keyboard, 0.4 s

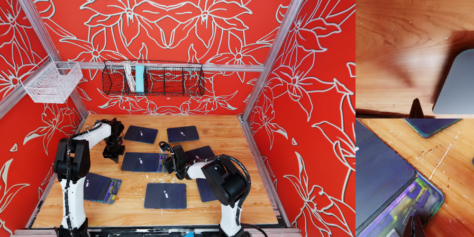R -41 841 488, -50 68 54, 73 0 68, 0. L -316 831 480, 0 98 -19, 100 0 3, 0. Camera 860, 2 71 70, 100 -3 0

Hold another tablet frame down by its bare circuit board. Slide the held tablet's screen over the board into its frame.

R> a2 r1 s1 L> d2 f4 s8 k2
